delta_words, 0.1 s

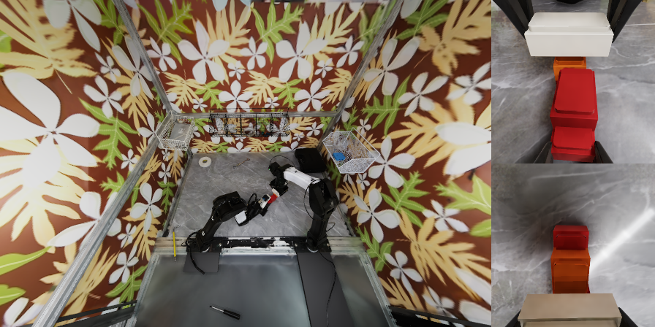R 199 850 449, 1 100 1, 63 0 -77, 63. L 134 904 393, 72 36 59, 64 1 -77, 31. Camera 922, -1 77 64, 100 2 0

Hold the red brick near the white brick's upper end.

R left 4 down 5 near 2 tipaway 0 close 40 L right 1 down 1 away 4 ccw 1 close 31
